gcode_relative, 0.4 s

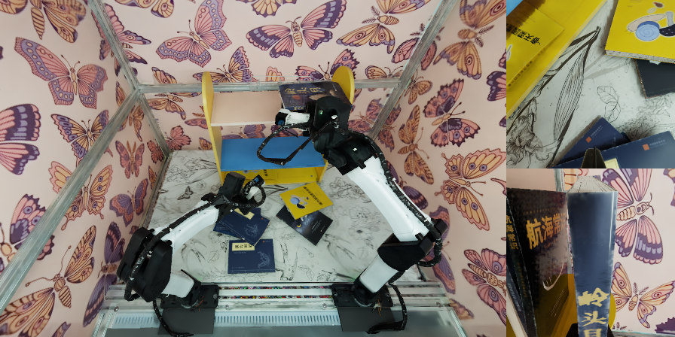R 435 -111 503, 99 -2 -11, 11 0 99, 13. L 325 77 149, 51 -49 -71, -77 -62 -12, 0. Camera -126 66 883, 64 1 -77, -1 -100 -2

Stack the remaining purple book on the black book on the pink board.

T1 G91 G1 X22.7 Y-6.3 Z-23.2 A0.3 B-0.2 C0.0 S0.0
